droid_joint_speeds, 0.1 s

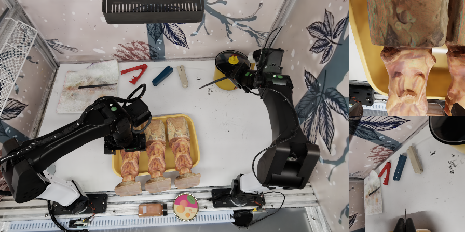R joints -10 84 76 -37 -33 34, 406 -282 259, 68 44 -58, -19 -67 -72, 1. L joints -51 87 76 -81 1 -55, 157 108 154, -4 3 -100, 8 -100 -4, 87. Camera -129 -45 883, 50 -3 -86, -4 -100 1

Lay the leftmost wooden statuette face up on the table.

[0.00, 0.00, 0.00, 0.00, 0.00, 0.00, 1.00, 0.00, -0.01, -0.37, 0.50, 0.00, 0.03, 0.04]
